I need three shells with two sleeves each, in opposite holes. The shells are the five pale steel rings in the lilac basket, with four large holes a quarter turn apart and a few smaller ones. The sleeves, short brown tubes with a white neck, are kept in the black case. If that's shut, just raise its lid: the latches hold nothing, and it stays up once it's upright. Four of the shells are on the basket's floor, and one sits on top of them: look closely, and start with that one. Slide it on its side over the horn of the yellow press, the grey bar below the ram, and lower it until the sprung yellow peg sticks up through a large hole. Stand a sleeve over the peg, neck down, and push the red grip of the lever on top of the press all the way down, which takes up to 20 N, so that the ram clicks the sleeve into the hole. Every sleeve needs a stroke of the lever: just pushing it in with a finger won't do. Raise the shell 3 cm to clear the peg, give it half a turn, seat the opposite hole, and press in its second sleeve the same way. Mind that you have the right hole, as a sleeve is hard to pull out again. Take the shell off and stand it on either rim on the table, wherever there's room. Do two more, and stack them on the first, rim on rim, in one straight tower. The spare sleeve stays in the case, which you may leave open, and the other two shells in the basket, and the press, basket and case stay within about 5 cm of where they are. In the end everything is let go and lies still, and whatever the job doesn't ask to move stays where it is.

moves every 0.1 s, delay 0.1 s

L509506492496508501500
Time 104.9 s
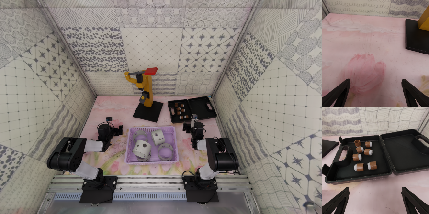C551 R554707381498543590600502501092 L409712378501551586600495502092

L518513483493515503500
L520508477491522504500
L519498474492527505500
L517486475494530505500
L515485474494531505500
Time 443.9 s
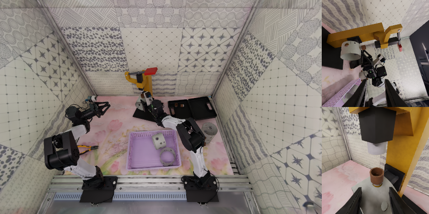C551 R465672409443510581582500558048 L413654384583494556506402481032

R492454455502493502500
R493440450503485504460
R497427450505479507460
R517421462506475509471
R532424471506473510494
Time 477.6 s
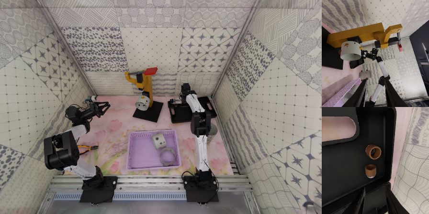C551 R546706430503589546496455589036 L413654384583494556506402481032

R496505494496497501500
R496505493496497501500
R496506493496497501500
R497505495497498501500
R497504497
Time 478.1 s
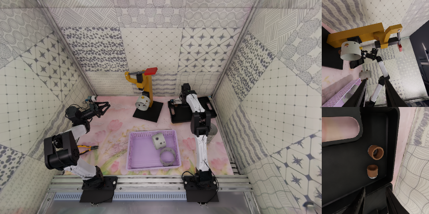C551 R546707429502590544495456590036 L413654384583494556506402481032

R498503498
R499502499
hold
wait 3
R500503501499499500500
R499507501
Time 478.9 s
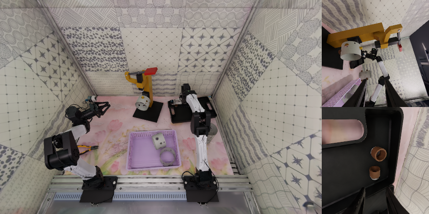C551 R546708428501591542495458591036 L413654384583494556506402481032

R500512505
R501516508
R501516512
R501514513
R501510511
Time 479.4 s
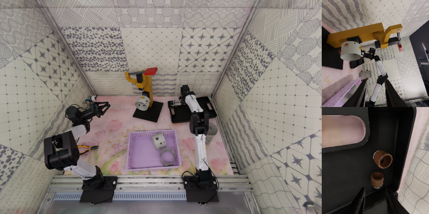C551 R545715431501592540494460592036 L413654384583494556506402481032

R502506510
R502502508
R502501509
R502502508
R502503509
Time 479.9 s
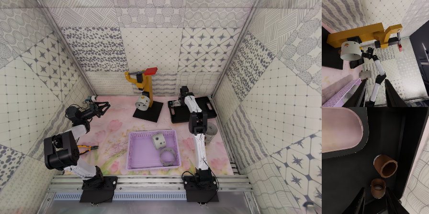C551 R545719432501592539494461592036 L413654384583494556506402481032

R502504509
R502504509
R502501508
R502498507
R502497507
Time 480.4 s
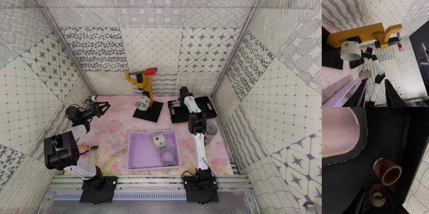C551 R545721433501592539494461592036 L413654384583494556506402481032

R502497506
R503497506
R502497505
R502498503
R501498502
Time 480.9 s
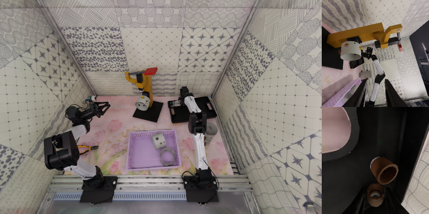C551 R546721434501591541494459591036 L413654384583494556506402481032

hold
hold
hold
R500500500499499500465
R500500500499499500465
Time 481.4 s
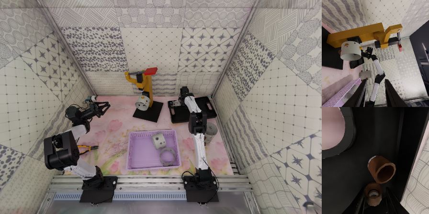C551 R546720435501591542494459591031 L413654384583494556506402481032

R500500499499500500475
R500502496498500500475
R501503495498500500475
R500502496
R500502497
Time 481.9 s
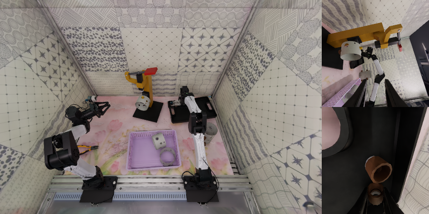C551 R545720435500591542494458591026 L413654384583494556506402481032

R500501498
hold
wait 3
R500493496
R501485494
R493469487501502505490
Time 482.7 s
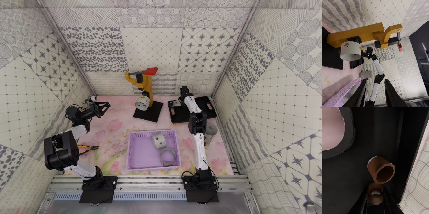C551 R545721435500591541494459591026 L413654384583494556506402481032

R485453482502503511490
R474441483505505519490
R464429492510507524490
R457428498513508528490
R454433500513509530490
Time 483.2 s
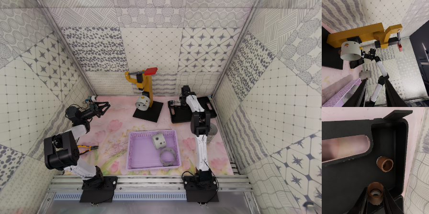C551 R541711427489591540504461592026 L413654384583494556506402481032

R449438500513508531490
R446439501513507531490
R444436502514507531490
R445431503515508532490
R459440506513506524490
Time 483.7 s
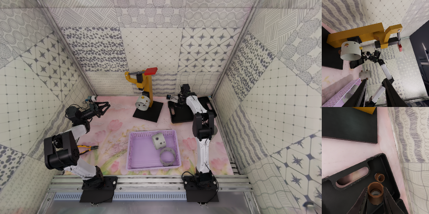C551 R526698423466581548527459587026 L413654384583494556506402481032

R459439504514506525490
R456439503514507526490
R449439496513508530490
R456442500513505524490
R454437500515505525490
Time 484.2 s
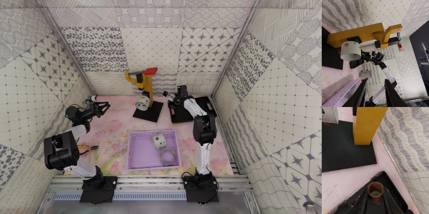C551 R513689420452567556545464582026 L413654384583494556506402481032

R457437500515506525490
R455439496515508527490
R456440496514506525490
R456439496515507525490
R459438497515508525490
